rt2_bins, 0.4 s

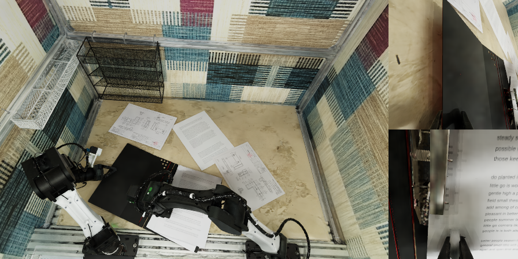R 136 129 22, 11 -1 -99, -25 -97 -2, 8. L 298 374 24, 45 -75 -49, -26 -63 73, 18. Camera -110 11 967, 57 0 -82, 4 -100 3

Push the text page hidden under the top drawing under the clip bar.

0 128 127 127 126 129 128 255 128 128 128 128 128 128 218
